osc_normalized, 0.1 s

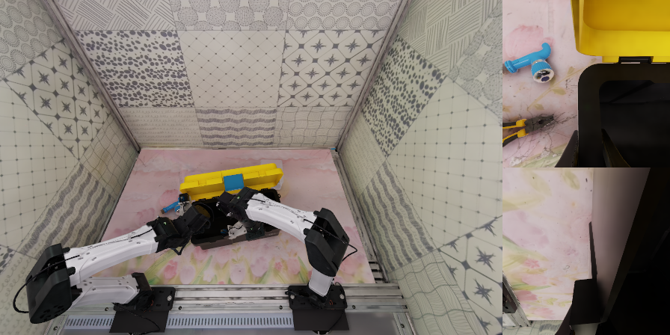R 197 -99 123, 11 -25 -96, 98 19 6, 17. L 249 154 118, 67 6 -74, 15 -99 6, 20. Camera -120 -70 884, 63 -1 -77, -1 -100 0

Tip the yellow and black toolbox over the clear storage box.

[0.007, -0.003, -0.008, -0.012, -0.013, -0.027, 1.00, 0.002, -0.008, 0.001, -0.015, -0.007, -0.002, 1.00]
